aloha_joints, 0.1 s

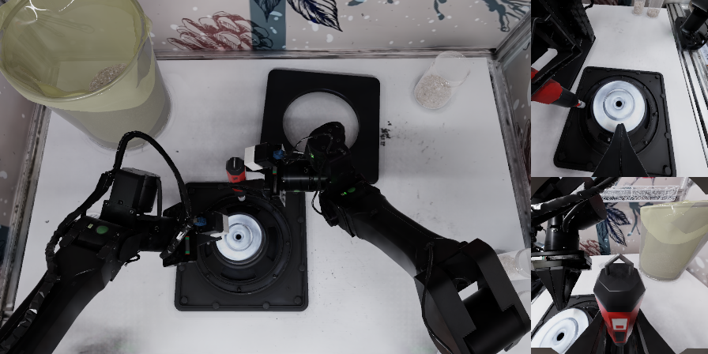R joints 30 116 69 28 -56 -15, 369 65 172, 4 98 -18, 100 -5 -2, 32. L joints -16 85 53 -38 44 60, 261 107 133, 5 -73 -68, -100 -9 3, 0. Camera 147 2 848, 31 1 -95, 0 -100 -1
[-0.276, 1.475, 0.929, -0.670, 0.773, 1.046, 0.00, 0.520, 2.032, 1.202, 0.483, -0.978, -0.264, 0.34]

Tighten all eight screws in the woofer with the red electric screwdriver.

[-0.276, 1.475, 0.929, -0.670, 0.773, 1.046, 0.00, 0.519, 2.045, 1.192, 0.486, -0.973, -0.259, 0.00]
